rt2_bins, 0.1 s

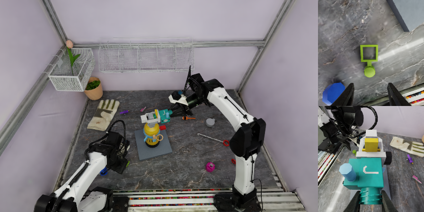R 348 -5 266, -19 84 -51, 97 23 2, 33. L 165 257 67, 11 -7 -99, -42 -91 2, 49. Camera -110 67 878, 63 -2 -77, -2 -100 0

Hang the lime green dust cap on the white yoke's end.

0 128 128 128 128 128 128 255 128 128 128 128 128 128 119
